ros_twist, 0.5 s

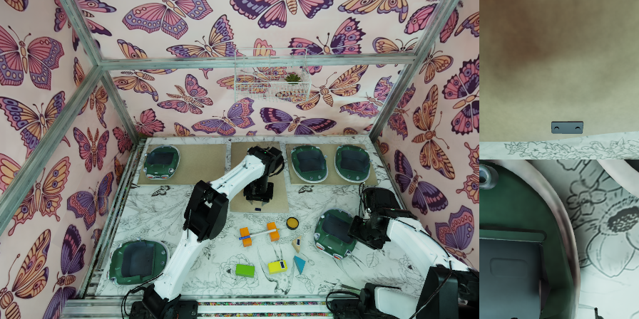R 217 -328 51, 21 -2 -98, -50 -86 -9, 44. L 355 6 54, -6 1 -100, -15 -99 -1, 37. Camera -116 61 883, 63 1 -77, -1 -100 -2

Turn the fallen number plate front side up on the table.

right_twist: {linear: {x: -0.017, y: 0.015, z: 0.052}, angular: {x: -0.17, y: -0.19, z: -0.09}}
right_gripper: {position: 0.044}
left_twist: {linear: {x: -0.004, y: -0.007, z: -0.045}, angular: {x: 0.02, y: 0.20, z: 0.00}}
left_gripper: {position: 0.038}
